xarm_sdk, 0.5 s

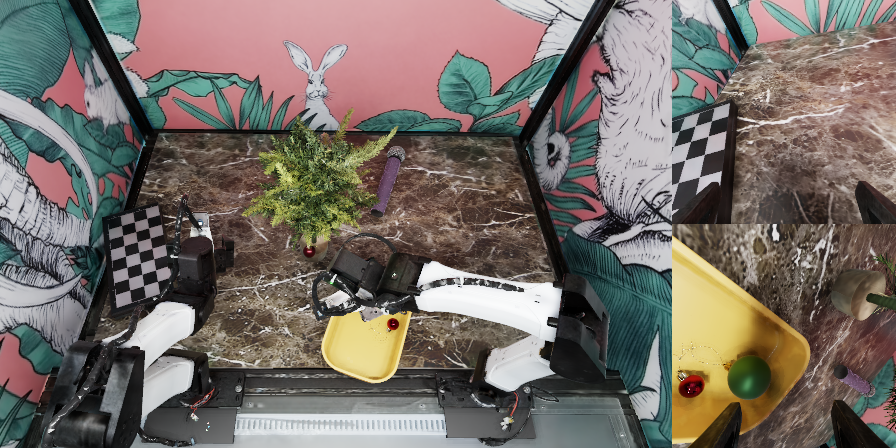R 180 -44 134, 45 11 -89, 80 39 45, 64. L 310 325 98, 86 27 -43, 18 -96 -23, 94. Camera -162 28 924, 53 -2 -85, 0 -100 2
right.set_servo_cartesian([179.7, -44.0, 134.1, 152.9, 5.3, 113.4])
right.set_gripper_position(578)
left.set_servo_cartesian([310.1, 324.6, 97.8, -152.3, -61.0, -13.9])
left.set_gripper_position(850)

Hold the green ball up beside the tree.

right.set_servo_cartesian([176.5, -74.2, 116.4, 166.2, 11.3, 136.9])
right.set_gripper_position(589)
left.set_servo_cartesian([310.1, 324.5, 98.0, -152.2, -61.1, -14.0])
